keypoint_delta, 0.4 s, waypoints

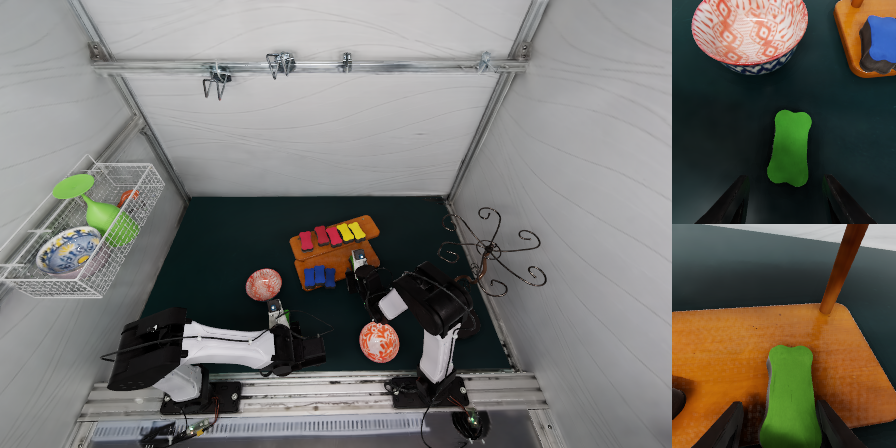R 75 849 508, -21 47 86, 97 -2 25, 50. L -154 822 291, -19 70 68, 96 -1 28, 52. Camera 879, 0 76 64, 100 -1 0

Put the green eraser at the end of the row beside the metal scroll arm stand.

R500502509509500505501503499 L503495500504501502496501498
